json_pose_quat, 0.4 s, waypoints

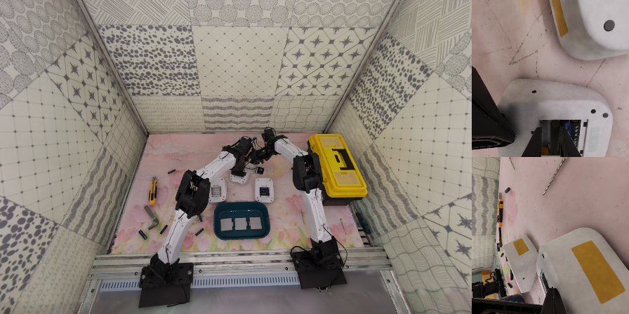R 482 -58 63, -5 83 -56, 27 -53 -81, 0. L 433 -43 60, 26 -25 -93, -87 36 -34, 18. Camera -110 63 902, 60 -7 -80, -9 -100 2
{"right": {"position": [0.482, -0.058, 0.063], "rotation": [0.468, -0.873, -0.133, -0.044], "gripper": 0.000}, "left": {"position": [0.433, -0.043, 0.060], "rotation": [0.042, -0.536, 0.824, -0.179], "gripper": 0.018}}

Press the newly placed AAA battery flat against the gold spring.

{"right": {"position": [0.482, -0.061, 0.055], "rotation": [0.454, -0.882, -0.123, -0.040]}, "left": {"position": [0.434, -0.041, 0.054], "rotation": [0.046, -0.536, 0.825, -0.176], "gripper": 0.004}}
